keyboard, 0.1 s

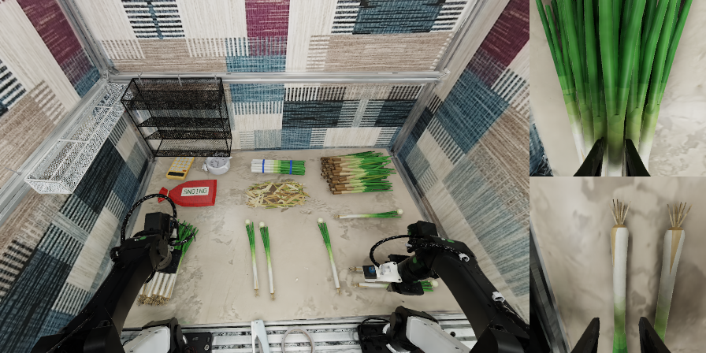R 367 749 194, -13 99 0, 4 1 100, 36. L -323 736 250, -26 95 18, 96 28 -9, 21. Camera 798, -1 78 63, 100 1 0

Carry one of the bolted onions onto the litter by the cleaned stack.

R> f6 L> r8 s3
